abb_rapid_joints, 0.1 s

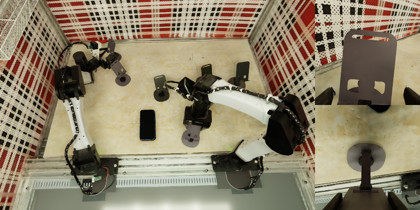R joints 44 86 63 -74 -11 55, 135 -128 100, -22 4 -97, -20 -98 0, 58. L joints 11 150 93 52 55 1, 616 288 55, 71 -70 -6, -69 -72 8, 90. Camera -143 24 829, 47 0 -88, -2 -100 -2
T_ROB_R: MoveAbsJ [44.3,86.1,62.7,-74.4,-10.5,55.1], vmax, fine, tool0;
T_ROB_R: g_MoveTo 57.9;
T_ROB_L: MoveAbsJ [11.5,150.0,92.5,51.6,55.3,0.5], vmax, fine, tool0;
T_ROB_L: g_MoveTo 89.8;

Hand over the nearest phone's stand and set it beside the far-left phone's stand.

T_ROB_R: MoveAbsJ [44.3,85.5,64.2,-76.4,-10.5,55.1], vmax, fine, tool0;
T_ROB_R: g_MoveTo 17.2;
T_ROB_L: MoveAbsJ [16.1,140.6,82.2,53.5,60.9,3.4], vmax, fine, tool0;
T_ROB_L: g_MoveTo 90.1;
